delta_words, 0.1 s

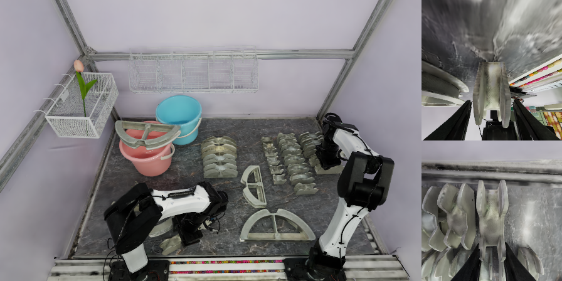R 501 786 513, 26 96 3, 6 2 -100, 32. L -111 811 217, -45 86 -24, 47 0 -88, 64. Camera 864, 0 77 64, 100 0 0

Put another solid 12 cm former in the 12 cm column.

R left 1 down 14 away 1 tipleft 1 close 32 L left 4 down 5 near 2 tipaway 1 open 1
